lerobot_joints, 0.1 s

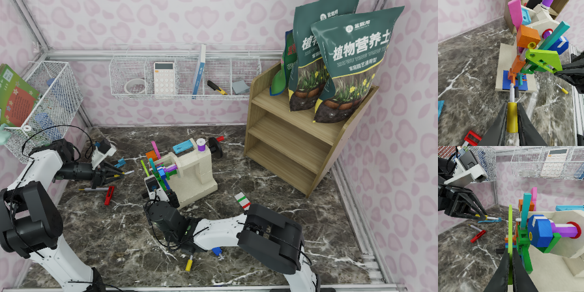R joints 69 114 67 35 39 8, 296 158 168, 86 48 -18, 49 -87 0, 6. L joints 20 105 82 -70 56 74, 358 286 162, 26 -79 -56, -84 -47 27, 13. Camera -122 -55 879, 64 0 -77, -1 -100 -1
{"right_j1.pos": 68.6, "right_j2.pos": 114.0, "right_j3.pos": 67.0, "right_j4.pos": 34.6, "right_j5.pos": 38.8, "right_j6.pos": 7.9, "right_grip.pos": 6, "left_j1.pos": 20.1, "left_j2.pos": 105.0, "left_j3.pos": 82.4, "left_j4.pos": -69.7, "left_j5.pos": 55.6, "left_j6.pos": 74.1, "left_grip.pos": 14}

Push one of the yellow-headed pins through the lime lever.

{"right_j1.pos": 68.6, "right_j2.pos": 114.0, "right_j3.pos": 67.0, "right_j4.pos": 34.6, "right_j5.pos": 38.8, "right_j6.pos": 7.9, "right_grip.pos": 0, "left_j1.pos": 21.8, "left_j2.pos": 100.8, "left_j3.pos": 80.9, "left_j4.pos": -71.8, "left_j5.pos": 60.2, "left_j6.pos": 75.7, "left_grip.pos": 0}
